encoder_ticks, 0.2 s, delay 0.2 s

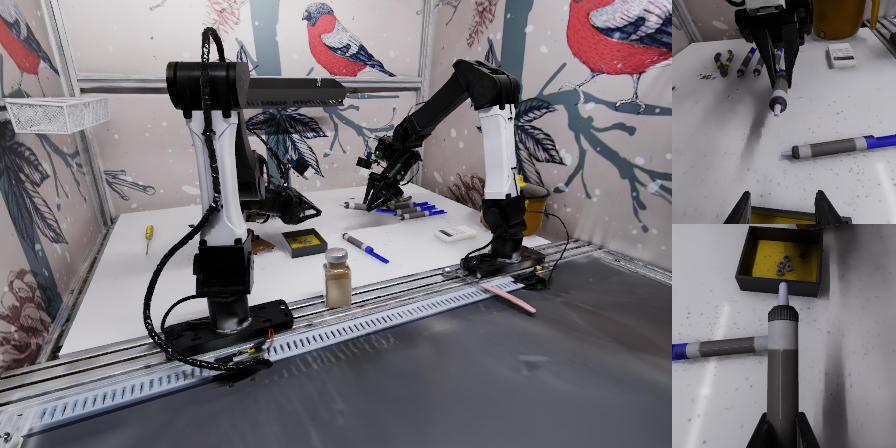R joints 13 104 64 -43 -44 -78, 300 -112 80, -7 71 -70, 100 9 -2, 18. L joints -19 95 33 25 57 40, 278 60 101, 14 -93 -34, -99 -10 -12, 40. Camera -511 336 390, 85 -37 -37, -40 -92 0
2201,3235,2782,1556,1543,1159,18,1833,3127,2423,2334,2691,2505,40

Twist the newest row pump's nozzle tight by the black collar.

2072,3218,2786,1424,1605,991,0,1842,3109,2419,2324,2712,2367,40
